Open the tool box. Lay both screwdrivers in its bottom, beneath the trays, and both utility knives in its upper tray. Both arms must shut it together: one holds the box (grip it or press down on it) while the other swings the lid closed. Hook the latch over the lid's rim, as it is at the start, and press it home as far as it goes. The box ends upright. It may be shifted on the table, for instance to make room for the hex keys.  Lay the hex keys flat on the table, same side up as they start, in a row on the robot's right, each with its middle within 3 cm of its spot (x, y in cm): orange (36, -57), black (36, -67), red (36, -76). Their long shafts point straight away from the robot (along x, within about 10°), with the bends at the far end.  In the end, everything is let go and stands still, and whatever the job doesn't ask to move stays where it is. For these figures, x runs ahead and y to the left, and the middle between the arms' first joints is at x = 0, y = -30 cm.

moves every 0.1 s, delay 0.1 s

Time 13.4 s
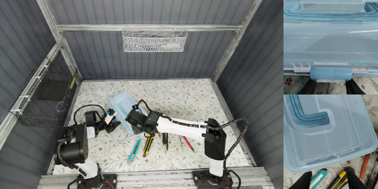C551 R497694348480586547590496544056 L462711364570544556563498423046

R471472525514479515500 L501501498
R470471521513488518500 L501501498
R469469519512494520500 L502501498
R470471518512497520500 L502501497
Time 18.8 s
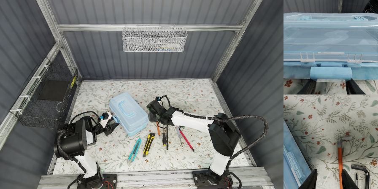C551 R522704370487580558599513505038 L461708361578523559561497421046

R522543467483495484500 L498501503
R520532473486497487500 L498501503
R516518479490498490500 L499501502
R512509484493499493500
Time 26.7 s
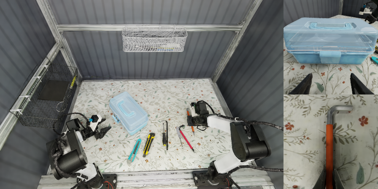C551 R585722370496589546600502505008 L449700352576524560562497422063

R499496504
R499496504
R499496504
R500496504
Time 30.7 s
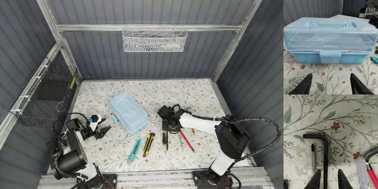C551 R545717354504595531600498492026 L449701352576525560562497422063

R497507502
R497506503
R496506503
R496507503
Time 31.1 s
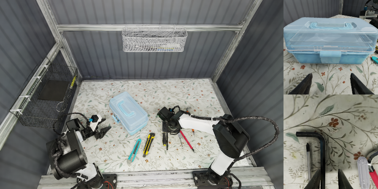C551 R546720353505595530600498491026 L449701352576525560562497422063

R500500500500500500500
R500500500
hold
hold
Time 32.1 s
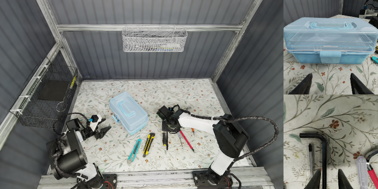C551 R545717354506595530600497491026 L449701352576525560562497422063

R496491503
R495491503502500502500
R494491505503500503500
R494491505503500503500
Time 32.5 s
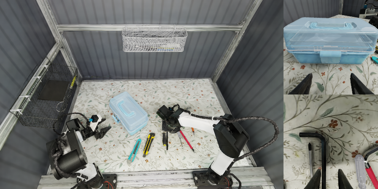C551 R546717353507596529599496491026 L449701352576525560562497422063

R494491505503500503500
R495492504503500503500
R496494503502500502500
R498495502
R498496501
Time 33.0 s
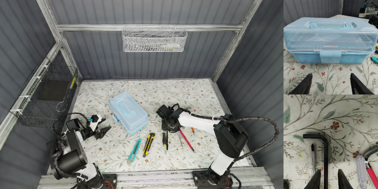C551 R545716354506595530599497490026 L449701352576525560562497422063

R499497501
hold
hold
hold
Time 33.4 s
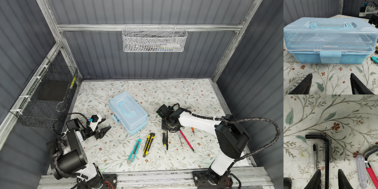C551 R544715354505595531600498490026 L449701352576525560562497422063

hold
R500504503501500500500
R499509507501501501500
R499513508
R500517508501501501500
R501518505
R503522502
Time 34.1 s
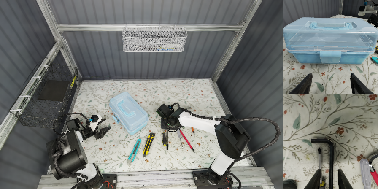C551 R542714356501594534600502490026 L449701352576525560562497422063

R506525498497501497500
R508525497497501497500
R508525496497501496500
R508525496497501497500
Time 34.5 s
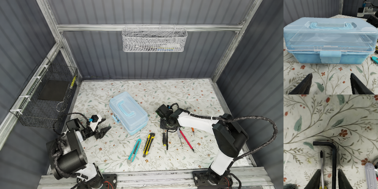C551 R541716357501594535599503490026 L449701352576525560562497422063

R508524497497501497500
R508522496497501497500
R508519496497501497500
R508517496497501497500
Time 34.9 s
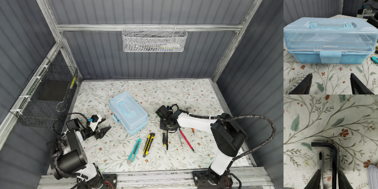C551 R541718357501594535599503490026 L449701352576525560562497422063

R509518495496501496500
R509518495496501496500
R508515496497501497500
R506509497
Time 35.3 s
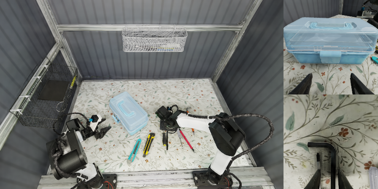C551 R542721357502594534599501490026 L449701352576525560562497422063

R503505498
R501502499
R501502499
R501502499
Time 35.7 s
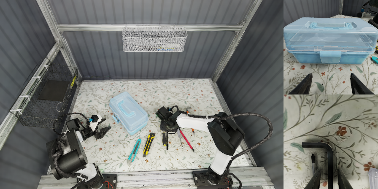C551 R543722357503594533599500489026 L449701352576525560562497422063

R501502499499500499474
R501502498499499499474
R502502498499499499491
R502501498499499499493
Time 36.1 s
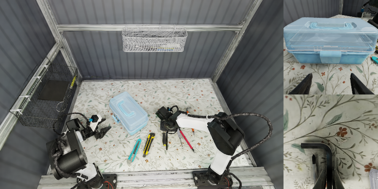C551 R543722357503594534599501489008 L449701352576525560562497422063

R502502497498499499493
R502502497498499499493
R502502497
R502502497
R502502497
R502502497
R502502497
R502502497
R502502497
R502502497
R506480497
R510458498
R527444505
R538434514501497502492
R553445524503495504492
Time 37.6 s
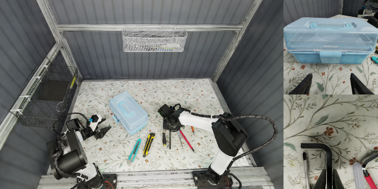C551 R549716357507595530599497487008 L449701352576525560562497422063

R562461527503493503492
R566477528502490502492
R565486528502487502492
R562487530503485503492
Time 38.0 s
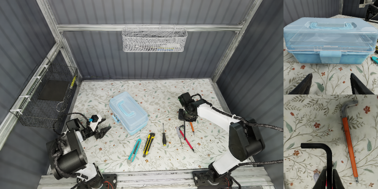C551 R574708367507595529598498482008 L449701352576525560562497422063

R561485535505484504492
R559485539506484503492
R558484544507484503492
R546494542508484503492
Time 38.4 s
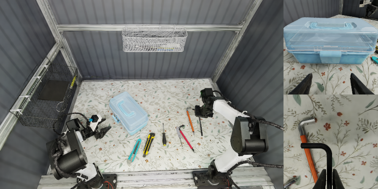C551 R600709374506596526599498485008 L449701352576525560562497422063

R536504537509485503492
R514513527508487502492
R500516523508489502492
R491515520509491502492
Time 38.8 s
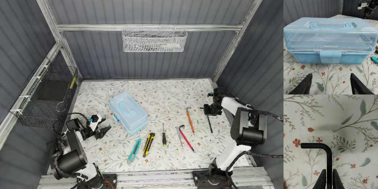C551 R614716380503596527600500491009 L449701352576525560562497422063

R491517517508493502492
R492508516508494502492
R492498517508495502492
R492496512505495502492
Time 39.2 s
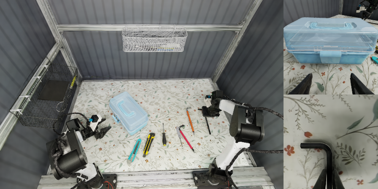C551 R614722382502595530600500494008 L449701352576525560562497422063

R492495509504495502492
R491495508503495502492
R491495507503496502492
R492495506503496502492
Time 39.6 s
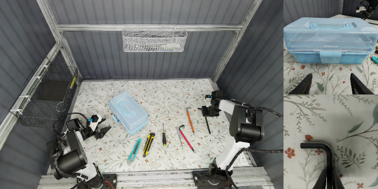C551 R614722383501595531600500495008 L449701352576525560562497422063

R493495506503497502492
R496496505502498501492
R499496504
R501496503
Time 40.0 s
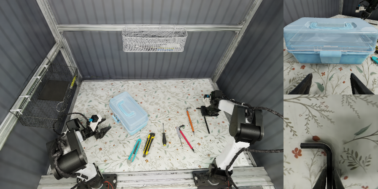C551 R612722384498595532600503498008 L449701352576525560562497422063

R501496503
R501496503
R502496503
R502496503
R501496503
R501496503
R501497502
R501498501
hold
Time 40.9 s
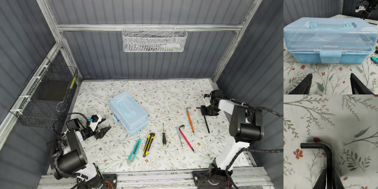C551 R612722384498594533600502499008 L449701352576525560562497422063

hold
R501499500501501500514
R501499500501501500511
R501499500501501500509
hold
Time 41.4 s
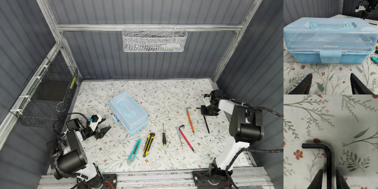C551 R612721385498594534600502499019 L449701352576525560562497422063

hold
R500500498
R500478498
R500457498
R491442488499497500500
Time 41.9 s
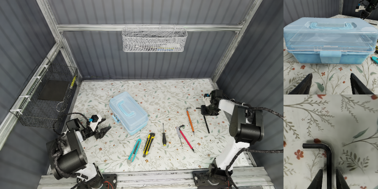C551 R612719385498594534600502499019 L449701352576525560562497422063

R481438478499494500500
R463461455496489500500
R450483440493485500500
R443502431491483500506
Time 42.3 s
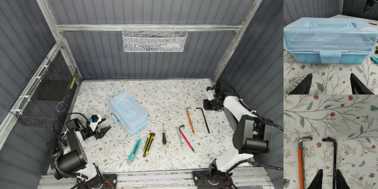C551 R606699381497591540600501504019 L449701352576525560562497422063

R443511428491482499506
R445511431492482499506
R447509433494483498500
R453512439494486498500
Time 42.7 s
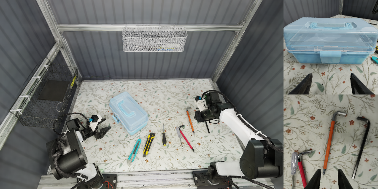C551 R585697360489593536596501527026 L449701352576525560562497422063

R458518442494488498500
R473532456494493497500
R484543468494497497500
R496549484496501497500
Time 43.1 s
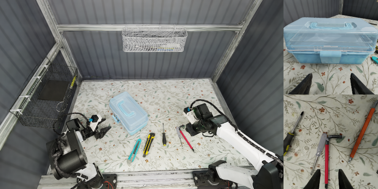C551 R570701342482593531590502544027 L449701352576525560562497422063

R501549496498503498500
R501533503500503498500
R501519505
R500507506
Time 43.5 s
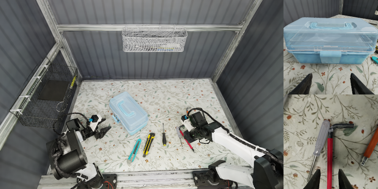C551 R570714339484595528590502543027 L449701352576525560562497422063

R501507502
R503508498
R503509497497500498500
R503509496497500498500
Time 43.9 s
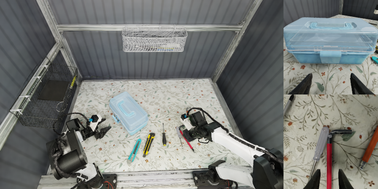C551 R569713341484594531591502542027 L449701352576525560562497422063

R503507496498500498500
R502504497
hold
hold
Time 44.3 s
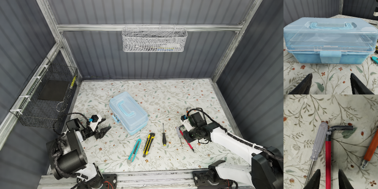C551 R570715340485594529591501542027 L449701352576525560562497422063

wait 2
R499505498
R499509496
R499510496
R499509498
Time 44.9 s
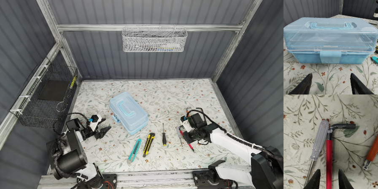C551 R570717339486595529591501542027 L449701352576525560562498422063

R499508502
R499508502
R500508502
R499508502
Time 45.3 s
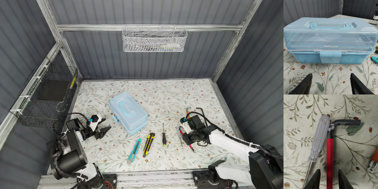C551 R570720338486595529591501542027 L449701352576525560562498422063

R499508502
R500505502
R499502502
hold
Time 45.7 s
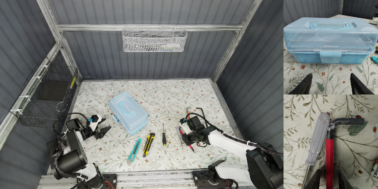C551 R570722338486594529591501542027 L449701352576525560562498422063

hold
hold
hold
R501501500499500500473
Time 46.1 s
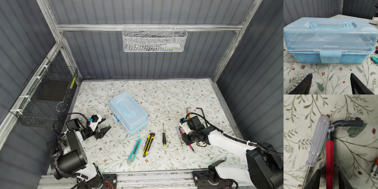C551 R570722339485594530591501542027 L449701352576525560562498422063

R501501500499500500473
R501501500499500500490
R500501499499500500492
R500501499499500500492
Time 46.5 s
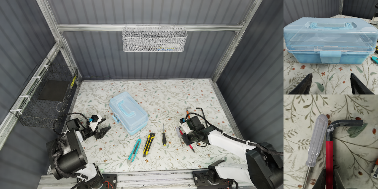C551 R570722339485594530591501542009 L449701352576525560562498422063

R501501499499500500492
R501501500
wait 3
R504479500 L507489486492491507500
R507457500 L514479472483483514500
R522444509500502500491 L520471460475475519500
R533439519503504501491 L521478455467470518500
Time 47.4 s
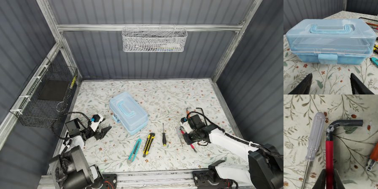C551 R572717339487595528591501540009 L452692349568533566568505427063

R551459526501506501491 L522496454457464513500
R559478528498505500491 L520502457454459513500
R562490533498505501491 L529510465453455512489
R560492539501503502491 L532513474457451513489
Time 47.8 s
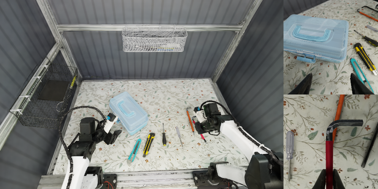C551 R590706349492595530597500526009 L470682335551561561578497437061

R559489544504503502491 L536517489463448512485
R560486549506503502491 L541516501469447510490
R561486552507503501491 L550511508478452506488
R562487552507504501491 L557507509483458501493
